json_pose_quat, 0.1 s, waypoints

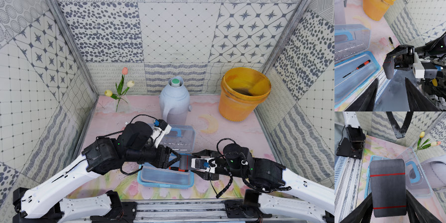R 126 -47 245, 34 79 -52, 91 -12 41, 54. L 121 44 327, 19 -79 -58, -56 -58 59, 51. Camera -133 69 885, 63 -1 -77, -1 -100 0
{"right": {"position": [0.126, -0.047, 0.245], "rotation": [0.161, -0.588, -0.642, -0.465], "gripper": 0.054}, "left": {"position": [0.121, 0.044, 0.327], "rotation": [0.401, 0.862, -0.224, 0.217], "gripper": 0.051}}

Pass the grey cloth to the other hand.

{"right": {"position": [0.128, -0.033, 0.290], "rotation": [0.179, -0.580, -0.589, -0.533], "gripper": 0.041}, "left": {"position": [0.121, 0.052, 0.347], "rotation": [0.426, 0.862, -0.168, 0.219], "gripper": 0.052}}
